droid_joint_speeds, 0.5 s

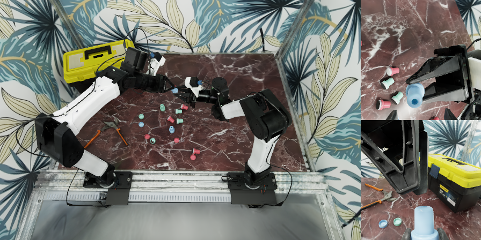R joints 26 106 45 62 -53 -8, 337 12 187, 19 98 0, 97 -19 13, 24. L joints -28 86 77 -38 26 -20, 326 45 234, 31 -67 -68, -42 -73 53, 44. Camera -159 -24 879, 46 2 -89, 1 -100 -2

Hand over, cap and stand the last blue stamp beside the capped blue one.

[0.00, 0.00, 0.00, 0.00, 0.00, 0.00, 1.00, -0.02, 0.02, -0.02, 0.05, -0.01, -0.02, 0.52]
